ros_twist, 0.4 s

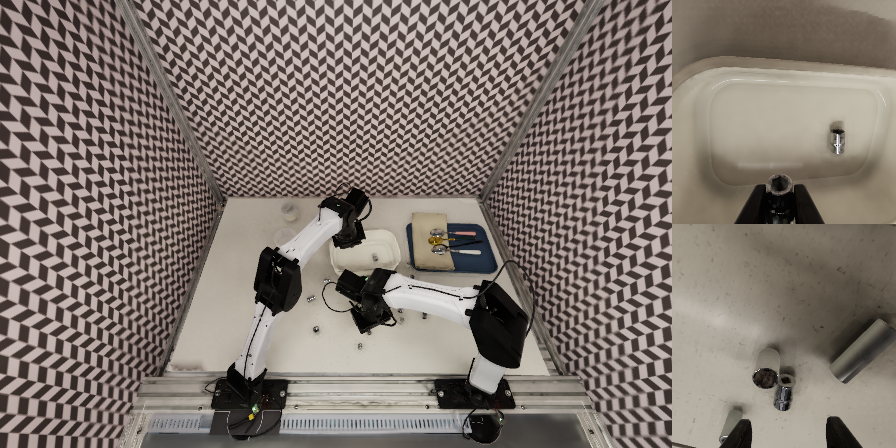R 175 -30 56, 0 1 -100, 40 -92 0, 42. L 426 16 106, 23 -16 -96, 18 -96 21, 15. Camera -111 55 882, 63 1 -78, 0 -100 -2

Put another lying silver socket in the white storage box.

right_twist: {linear: {x: 0.000, y: -0.001, z: 0.001}, angular: {x: 0.00, y: 0.00, z: 0.00}}
right_gripper: {position: 0.043}
left_twist: {linear: {x: 0.001, y: -0.001, z: 0.000}, angular: {x: 0.00, y: 0.00, z: -0.01}}
left_gripper: {position: 0.000}
